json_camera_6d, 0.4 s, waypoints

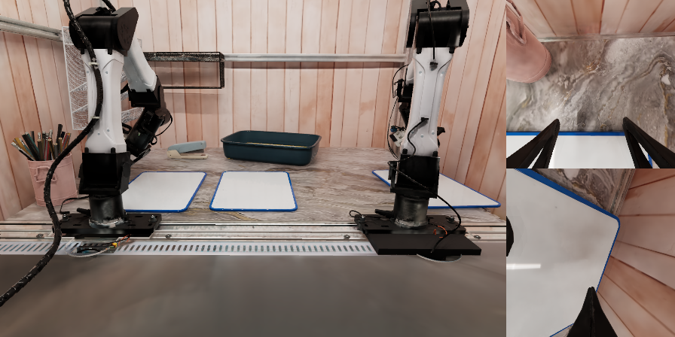R 513 -21 923, 50 77 39, 80 -59 13, 0. L -381 -2 924, -57 78 24, 3 -28 96, 89. Camera 314, 0 -96 -29
{"right": {"position": [0.513, -0.021, 0.923], "rotation": [-0.327, -0.249, 0.912, 0.801, -0.585, 0.127], "gripper": 0.000}, "left": {"position": [-0.381, -0.002, 0.924], "rotation": [-0.820, -0.555, -0.138, 0.026, -0.277, 0.961], "gripper": 0.089}}

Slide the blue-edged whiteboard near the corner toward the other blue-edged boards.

{"right": {"position": [0.601, 0.015, 0.904], "rotation": [-0.089, -0.283, 0.955, 0.856, -0.512, -0.072], "gripper": 0.000}, "left": {"position": [-0.381, -0.002, 0.923], "rotation": [-0.820, -0.556, -0.139, 0.024, -0.276, 0.961], "gripper": 0.090}}
